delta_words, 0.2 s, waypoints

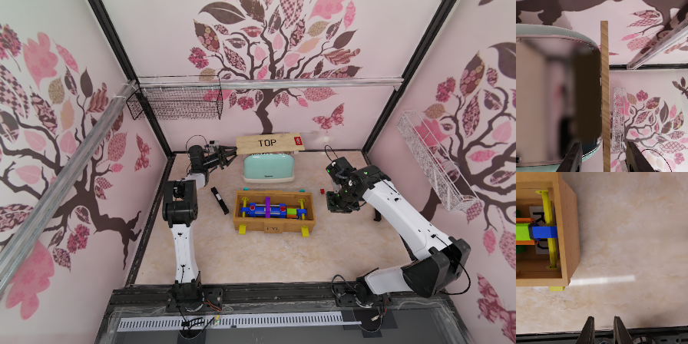R 280 685 383, 1 98 17, 100 0 -5, 16. L -117 696 696, 87 0 49, 0 -100 -1, 35. Camera 888, -1 77 64, 100 1 0

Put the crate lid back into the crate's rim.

R tipaway 0 close 1 L right 6 up 3 away 9 ccw 2 close 1
